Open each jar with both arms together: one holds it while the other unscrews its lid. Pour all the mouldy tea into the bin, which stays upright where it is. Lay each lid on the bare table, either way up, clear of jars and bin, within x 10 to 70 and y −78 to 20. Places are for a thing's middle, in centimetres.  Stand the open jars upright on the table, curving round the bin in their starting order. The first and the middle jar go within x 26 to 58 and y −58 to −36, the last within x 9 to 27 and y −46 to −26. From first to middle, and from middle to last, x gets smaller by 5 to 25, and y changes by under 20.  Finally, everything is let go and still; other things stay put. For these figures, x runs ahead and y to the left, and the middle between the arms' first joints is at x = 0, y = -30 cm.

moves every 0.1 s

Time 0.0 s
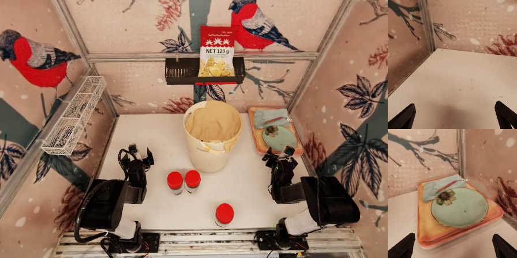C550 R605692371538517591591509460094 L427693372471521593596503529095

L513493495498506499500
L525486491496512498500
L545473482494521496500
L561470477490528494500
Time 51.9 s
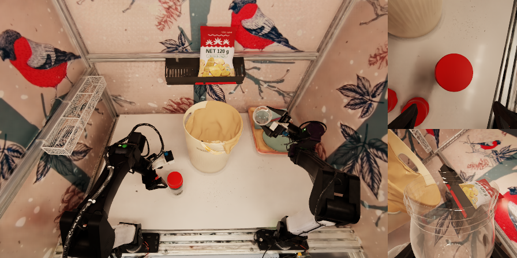C550 R571642382420488559544421543071 L467681332553585502525487404090

R502579477455489514490 L522479509513520495500
R494579475456488514490 L513479514514511495500
R487577475458487515490 L508479517514505495500
R486576476460488514490 L508479518514503496500
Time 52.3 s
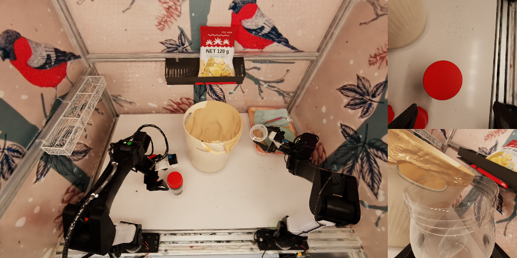C550 R570666376417502556549453573071 L470681330554584496514487402090

R485573479463488514490 L507480519514502496500
R484569479467489513490 L507480520514501496500
R485560481472489512490 L506482518512501496500
R485552482477490511490 L505487513509500497500
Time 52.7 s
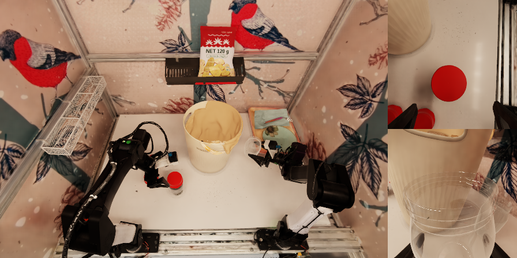C550 R568688371414511551549486586071 L471677333555583501512493401090

R486542485484490509490 L503492508506500498500
R487536487489491507490 L501496504503500499500
R489528490495492505490 L500499502
R490524492499493504490
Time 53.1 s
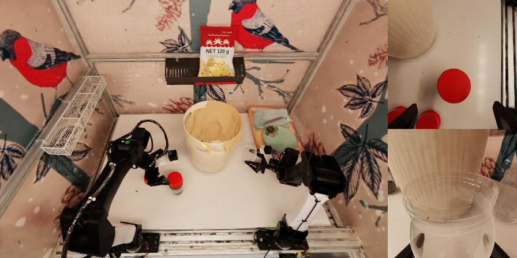C550 R566701369413514547547501588071 L471676334557582504512497401090

R491518493501493504490
R492514493502494504490
R493506493502494503490
R494500493502494503490
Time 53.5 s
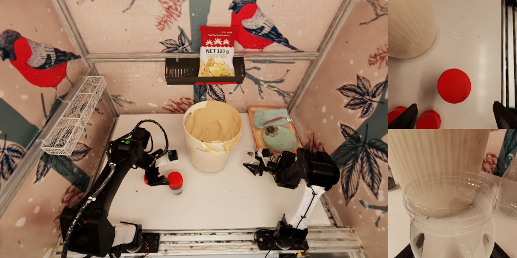C550 R565706369412513546547502588071 L472676334557582504512497401090

R494498493502494503490
R494498493502494503490
R494499493501494503490
R494500492500494503490
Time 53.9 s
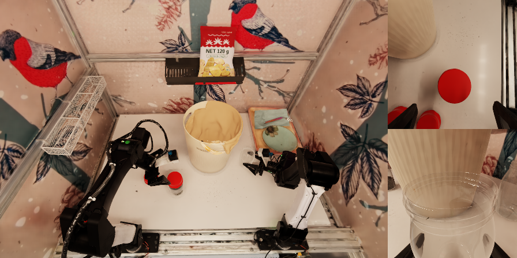C550 R565706369412512546546500589071 L472676335557582505512497401090

R494501493499494503490
R496500494499496502490
R498500497500497501490
hold
